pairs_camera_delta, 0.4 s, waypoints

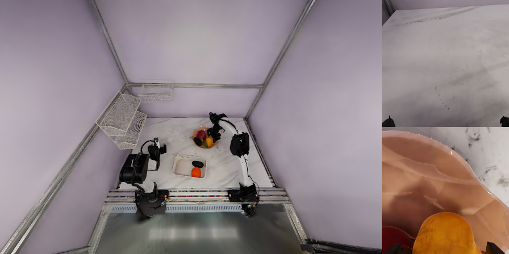R 183 102 988, -16 69 70, 48 68 -56, 74. L -277 153 950, -14 -41 90, 99 -2 15, 93. Camera 890, 2 -64 -77

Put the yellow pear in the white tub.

R: position x=-7 y=+19 z=+17 rotation rx=-0.6 ry=+0.7 rz=+0.0 grip=-1 | L: position x=+0 y=+0 z=+0
